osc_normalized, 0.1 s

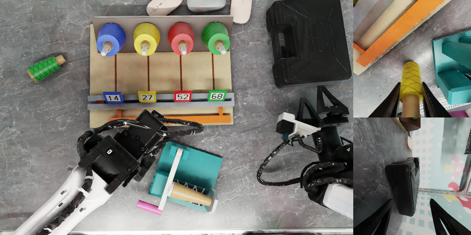R 396 -374 76, 97 12 -22, 23 -6 97, 71. L 248 79 63, 1 -1 -100, -57 -82 0, 38. Camera 278 -4 719, 10 -3 -99, 0 -100 3

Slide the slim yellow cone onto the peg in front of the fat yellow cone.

[0.000, 0.000, 0.000, 0.000, 0.000, 0.000, -0.56, -0.003, 0.000, -0.002, 0.004, 0.002, 0.000, 1.00]
